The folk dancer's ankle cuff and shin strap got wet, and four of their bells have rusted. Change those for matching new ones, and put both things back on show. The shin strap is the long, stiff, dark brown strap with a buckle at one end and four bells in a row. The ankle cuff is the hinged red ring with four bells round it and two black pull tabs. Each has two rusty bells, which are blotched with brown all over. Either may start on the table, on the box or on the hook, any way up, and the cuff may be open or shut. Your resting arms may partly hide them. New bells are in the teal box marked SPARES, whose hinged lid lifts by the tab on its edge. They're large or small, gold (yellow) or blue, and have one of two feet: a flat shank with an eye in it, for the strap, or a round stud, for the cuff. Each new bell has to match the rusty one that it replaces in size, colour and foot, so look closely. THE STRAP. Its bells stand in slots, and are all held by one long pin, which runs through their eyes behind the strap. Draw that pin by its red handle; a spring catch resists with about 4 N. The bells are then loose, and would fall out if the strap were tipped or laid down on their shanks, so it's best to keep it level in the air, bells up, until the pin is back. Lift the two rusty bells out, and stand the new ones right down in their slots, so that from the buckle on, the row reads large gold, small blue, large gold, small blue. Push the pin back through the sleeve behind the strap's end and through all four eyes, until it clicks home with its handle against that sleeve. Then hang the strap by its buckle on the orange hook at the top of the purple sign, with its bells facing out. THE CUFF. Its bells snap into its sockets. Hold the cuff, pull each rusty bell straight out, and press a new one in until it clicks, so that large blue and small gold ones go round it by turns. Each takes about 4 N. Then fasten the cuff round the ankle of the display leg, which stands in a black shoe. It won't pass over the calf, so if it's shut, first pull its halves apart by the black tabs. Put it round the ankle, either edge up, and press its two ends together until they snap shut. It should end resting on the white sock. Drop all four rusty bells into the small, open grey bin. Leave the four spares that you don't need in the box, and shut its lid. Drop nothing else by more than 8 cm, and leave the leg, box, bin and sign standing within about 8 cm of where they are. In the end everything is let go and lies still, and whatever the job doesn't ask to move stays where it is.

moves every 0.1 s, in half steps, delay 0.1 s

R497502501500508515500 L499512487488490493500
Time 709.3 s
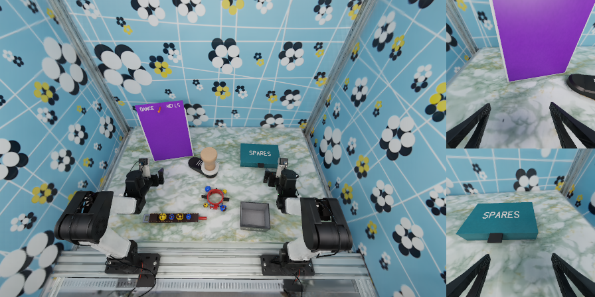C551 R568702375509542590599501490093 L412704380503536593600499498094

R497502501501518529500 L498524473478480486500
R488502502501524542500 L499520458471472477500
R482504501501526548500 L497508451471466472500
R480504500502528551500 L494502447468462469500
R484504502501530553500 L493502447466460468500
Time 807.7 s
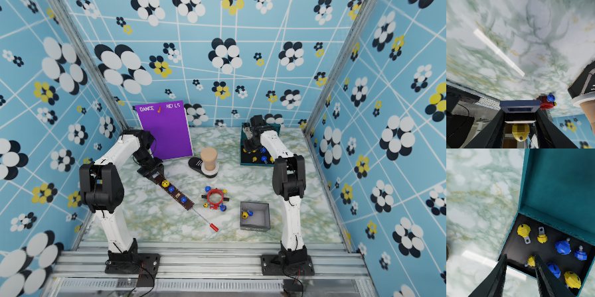C551 R537703413485589544593498536043 L427698356526594479562501579040

R484512521515452511500
R485506520513462510500
R485496520513470510500
R488490523514476508500
R492490525514478508500
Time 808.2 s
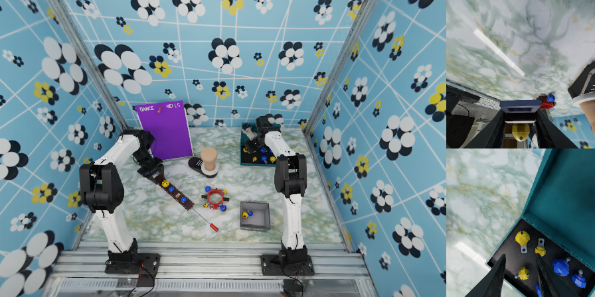C551 R538706416473586544584499554046 L427698356526594479562501579040

R495494522512480507500
R493498517508484508500
R490498509506486507500
R487496505506490507500
R486496503504490506500
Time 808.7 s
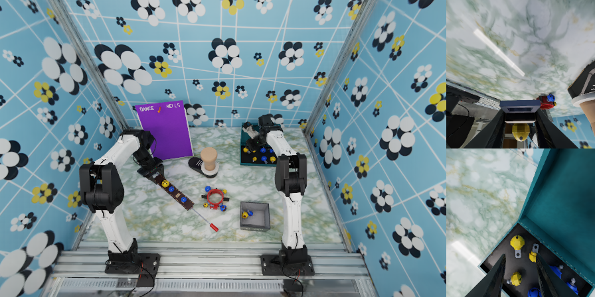C551 R539706419469584546581497559046 L427698356526594479562501579040

R486496503504492506500
R487496501504492506500
R488496502504494506500
R493498501503496503500
R496502500
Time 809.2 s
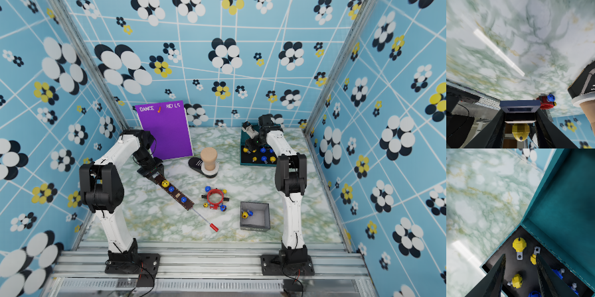C551 R537705420466582546579498561046 L427698356526594479562501579040

R499504497
R500504496
R500506496
R502504496
hold
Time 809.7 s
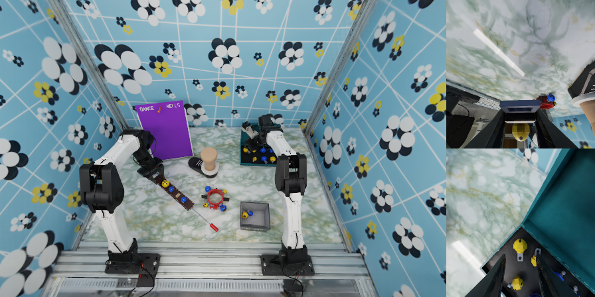C551 R537705420465582546578498562046 L427698356526594479562501579040

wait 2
R499506502
R498512506502500501500
R497524507
R494536508
R492542508
R492544508
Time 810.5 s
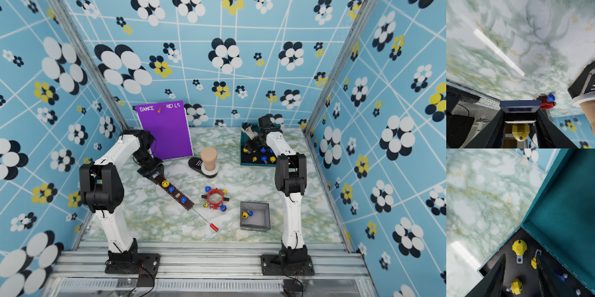C551 R537707420465581547578498562046 L427698356526594479562501579040

R494544508
R493538510
R492538509498500499500
R491538505
R492530503
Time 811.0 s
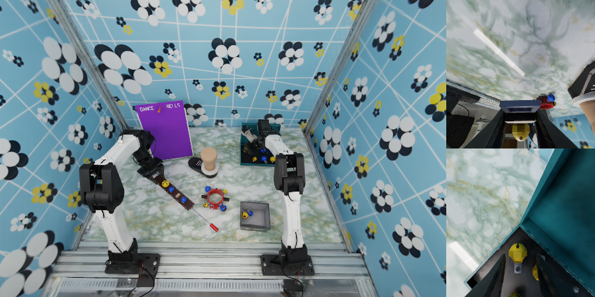C551 R537714421465581546578498562046 L427698356526594479562501579040

R492518503
R490510502
R491510501
R492512499
R492512499
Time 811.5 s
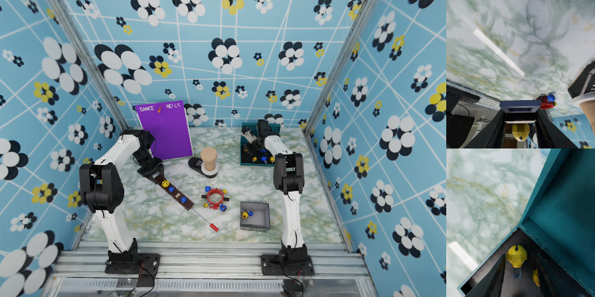C551 R536716422465581546578498562046 L427698356526594479562501579040

R494510499
R496508500
R498506499498502499460
R502502501500502500460
R504498502500502500472
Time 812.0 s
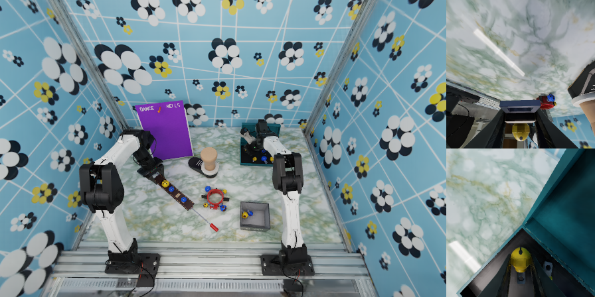C551 R535717421465582545578499563029 L427698356526594479562501579040

R504498502500500500472
R502498501500500500472
R502464501
R502432501
R502434501
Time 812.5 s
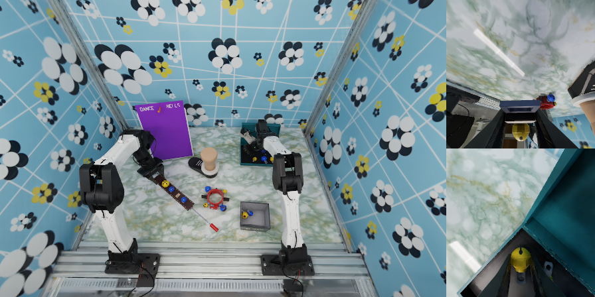C551 R535717421465582545578499562029 L427698356526594479562501579040

R502442505
R503464499
R503470497
R502468501
R503466503
